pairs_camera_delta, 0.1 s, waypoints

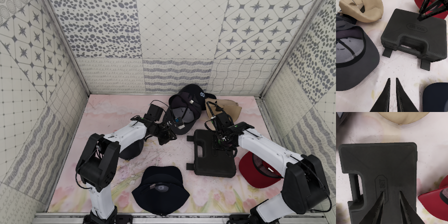R 256 163 876, 8 35 93, 99 7 -11, 32. L 29 125 900, 66 34 67, 24 75 -62, 12. Camera 884, 1 -63 -78

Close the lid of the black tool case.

R: position x=+0 y=+6 z=+8 rotation rx=-4.4 ry=-4.0 rz=+0.8 grip=+1 | L: position x=+0 y=+0 z=+0 rotation rx=-0.1 ry=-0.1 rz=+0.0 grip=-1
